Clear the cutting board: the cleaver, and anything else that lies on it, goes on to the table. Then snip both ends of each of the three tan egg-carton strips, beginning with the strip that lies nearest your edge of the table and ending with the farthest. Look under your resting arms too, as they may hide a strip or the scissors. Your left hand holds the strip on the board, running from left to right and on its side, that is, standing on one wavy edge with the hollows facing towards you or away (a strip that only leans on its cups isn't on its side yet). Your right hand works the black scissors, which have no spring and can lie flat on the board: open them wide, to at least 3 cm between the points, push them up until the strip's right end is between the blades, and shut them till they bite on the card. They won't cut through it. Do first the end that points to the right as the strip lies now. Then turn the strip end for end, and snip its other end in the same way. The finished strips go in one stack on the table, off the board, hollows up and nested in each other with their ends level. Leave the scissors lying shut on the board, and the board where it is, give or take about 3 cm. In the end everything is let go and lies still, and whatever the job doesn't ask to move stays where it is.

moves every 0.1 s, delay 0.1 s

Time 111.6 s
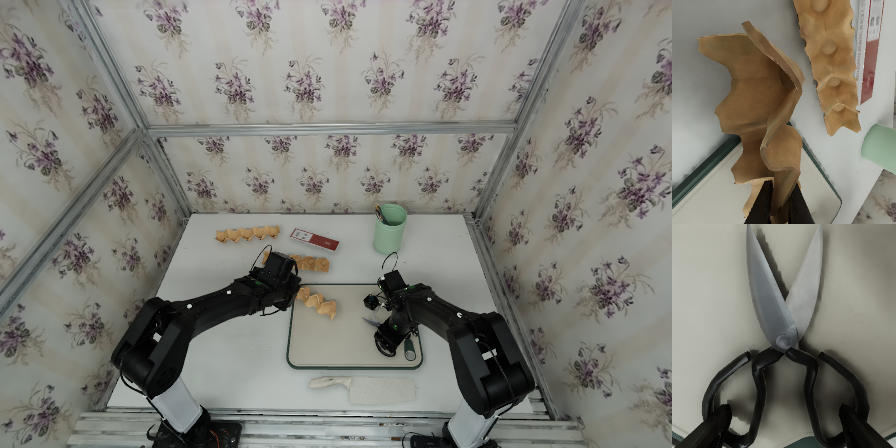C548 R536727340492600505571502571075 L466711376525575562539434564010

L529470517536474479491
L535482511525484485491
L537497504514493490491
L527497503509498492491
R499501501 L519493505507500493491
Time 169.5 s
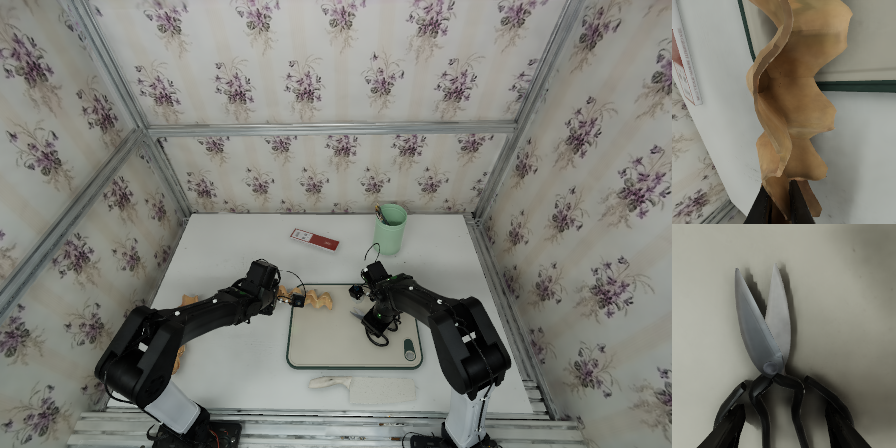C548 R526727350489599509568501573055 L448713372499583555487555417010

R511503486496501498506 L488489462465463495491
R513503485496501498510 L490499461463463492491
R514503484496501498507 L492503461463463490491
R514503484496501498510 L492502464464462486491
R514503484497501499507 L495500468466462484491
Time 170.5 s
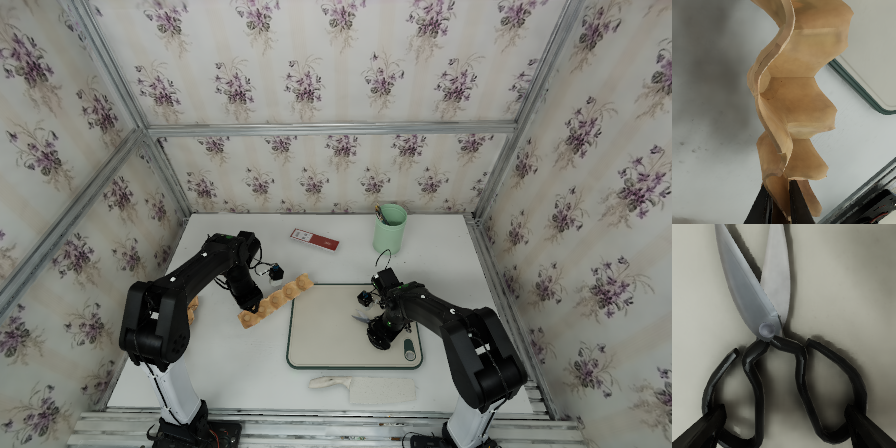C548 R532727343490599509569501573085 L438708355518596479563473428010

R515503483496500498500 L503505486481468467491
R516504482496501498500 L500510485483469466491
R517504480496501498500 L497512488487470466491
R515502482495502498500 L497521493492476473491
R513500484495502498500 L498528500497482480491
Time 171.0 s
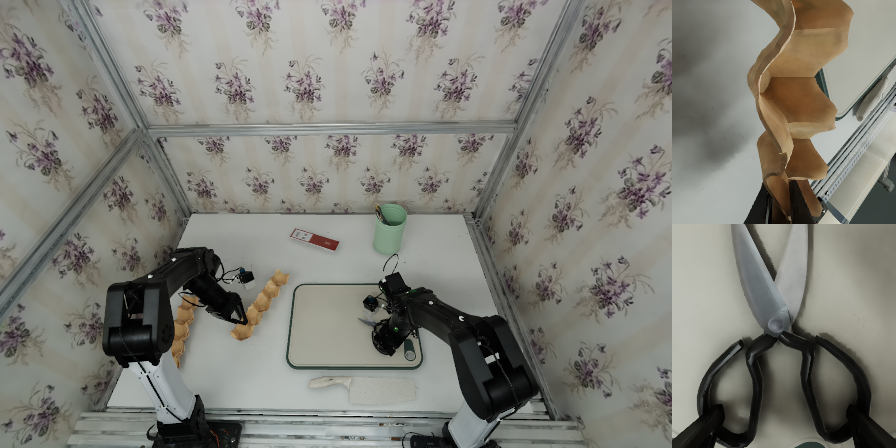C548 R537727339490599508569501573085 L430713347562575476568434470010

R507499490495502498500 L502530501498490489491
R502497494496503498500 L504527501498495494491
R498497500497502499489 L505517504500498497491
R494496505498502500489 L504510507501498497491
R494496507499502500494 L504505507502498498491
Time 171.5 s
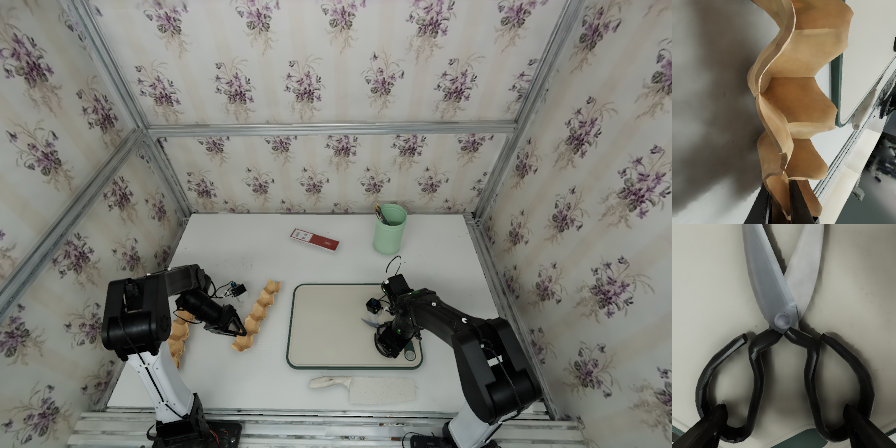C548 R537727338491599506569501572075 L430720345566571475566429475010

R495498505 L504503506501498497491
R497500501 L504503505501498497491
R498500501498502500500 L504503505500498497491
R498500501498502500500 L503502504
L502502503
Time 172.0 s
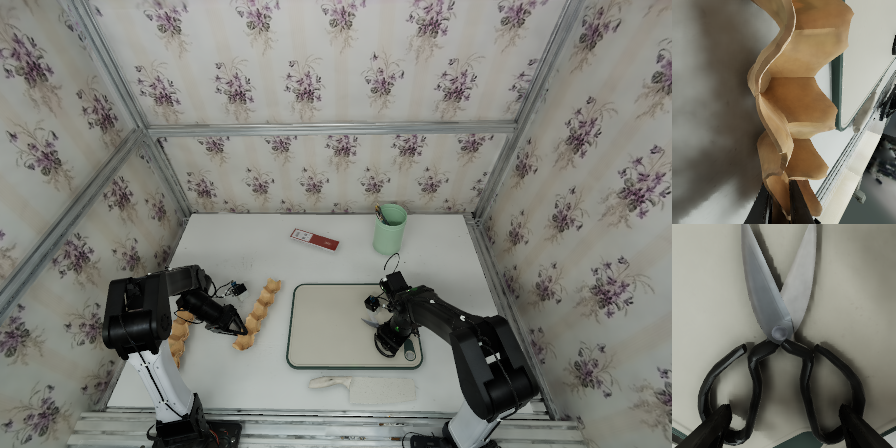C548 R537726340491599506569502572075 L431721346568569477565428475010

L501500502
hold
hold
hold
hold
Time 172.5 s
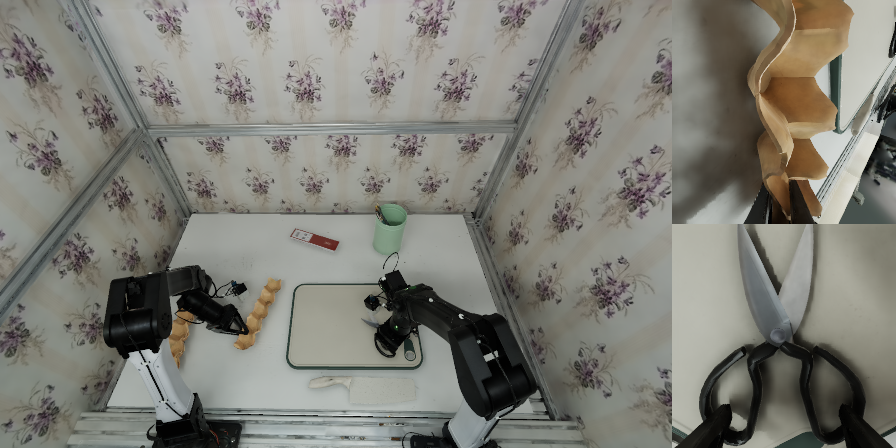C548 R536726340492600505570502571075 L431721346569569477565428476010

L500499500500500501515
L501498500500500501515
L502498498500501501528
L502497497499501500517
L498492494498502500509
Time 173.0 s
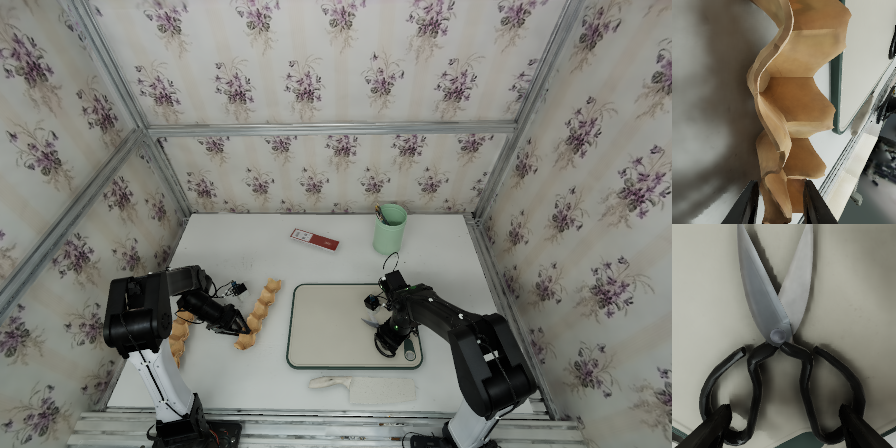C548 R536726340492600505570502571075 L431721346569569477565428477039

L495487492497503500500
L487475496497502502500
L479465502498500504500
L482464511502497516500
L489466515506495527500
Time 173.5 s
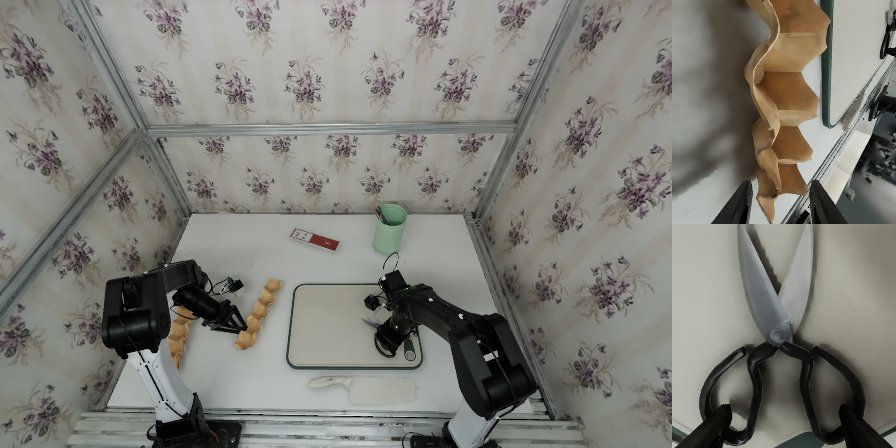C548 R536726340492600505570502571075 L427715348568570478567428480039

L502471517510495540500
L508477523514494548500
L509485524516493553506
L506489525518491554506
L503489525519490554506
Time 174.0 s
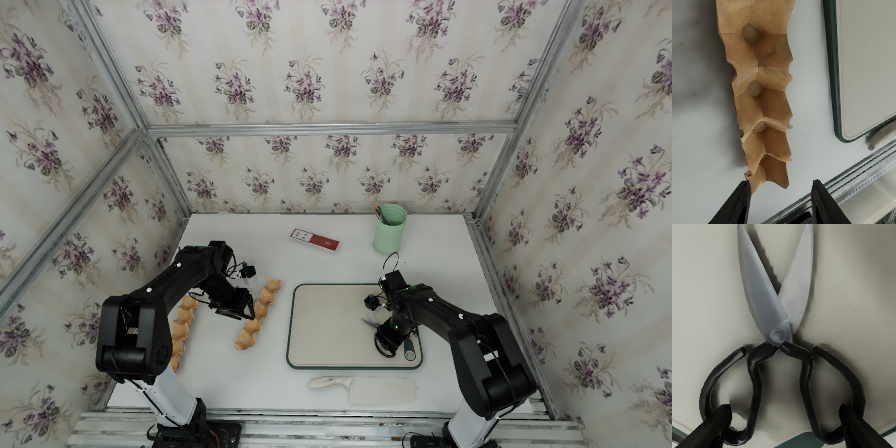C548 R536726340492600505570502571075 L438707352518598488593479469045

L501487526521491554500
L502485528523492554500
L502488525521493555500
L504492524521495553505
L507492525522497551505
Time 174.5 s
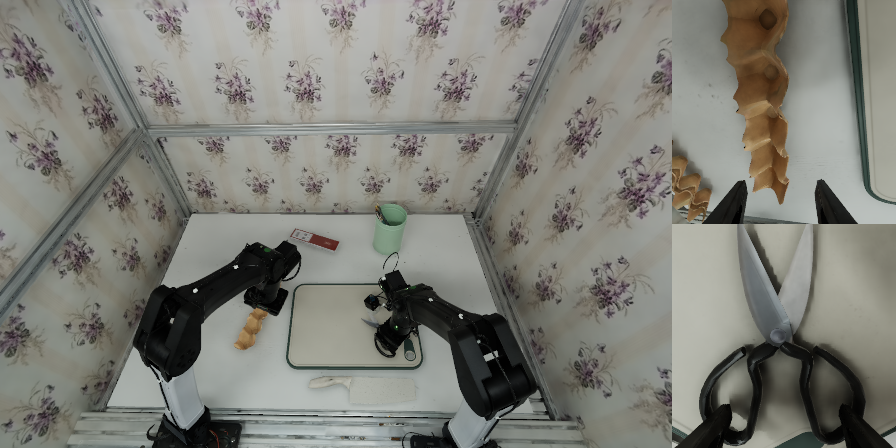C548 R536726340492600505570502571075 L449708357465593505588535469049

L506498526520499541500
L505502526517501533500
L492504519512501521500
L482505515508500513500
L482498511506501507500
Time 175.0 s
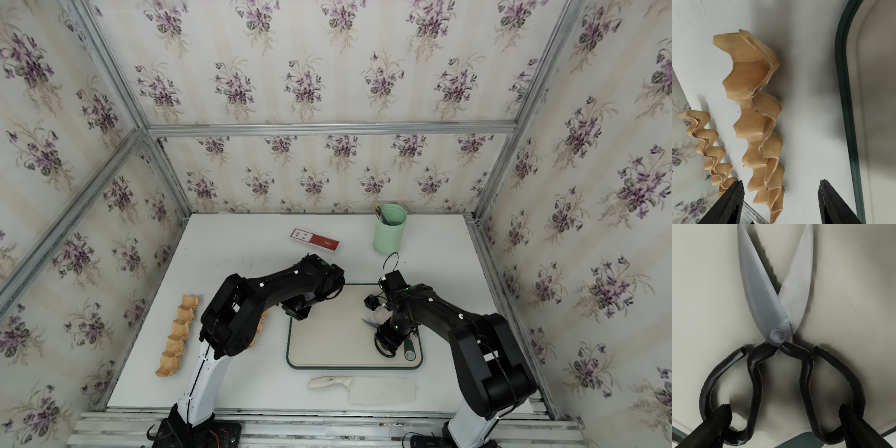C548 R536726340492600505570502571075 L455716362436575516571566473051

L486495510505501505500
L492492510506502504500
L495491509506503504500
L495491509505503505500
L494491508505503505500
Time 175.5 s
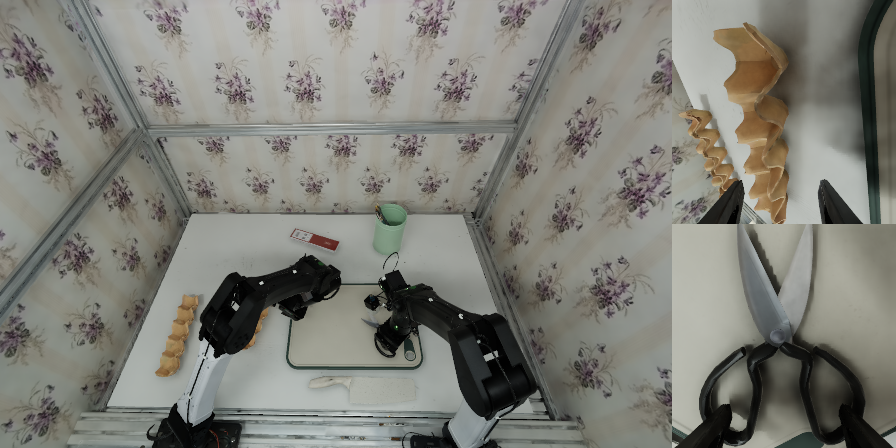C548 R536726340492599505570502571075 L452717363435574515570567475051

L495491507504502504500
L496493505503502503500
L497494503
L498496501
L499497500
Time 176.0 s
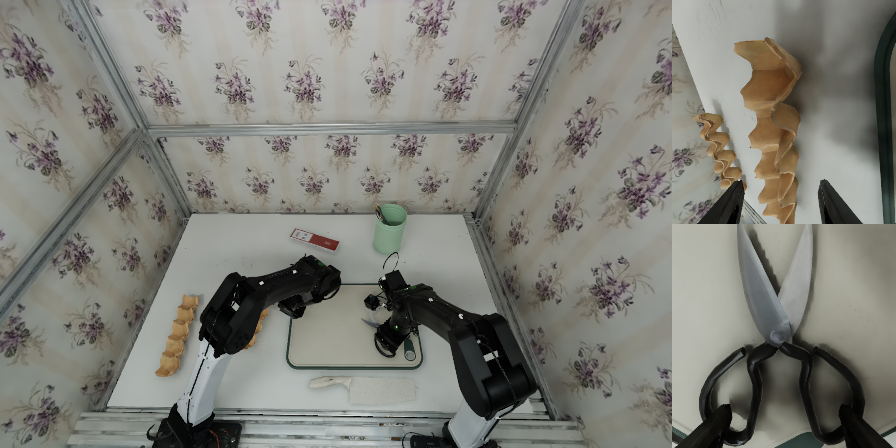C548 R536726340492599505570502571075 L451715365432571519567570476051

L500497500
L501497500
L501497500
hold
hold
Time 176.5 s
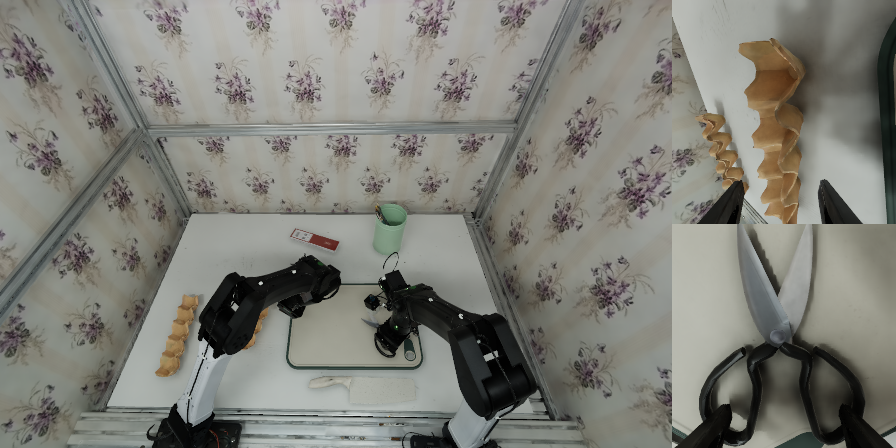C548 R536726340492599505570502571075 L451715365432571520567570476052

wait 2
L498506504502500499500
L495512508503501498500
L489518509503501498500
L485521510503501499500
L485520507502500500488
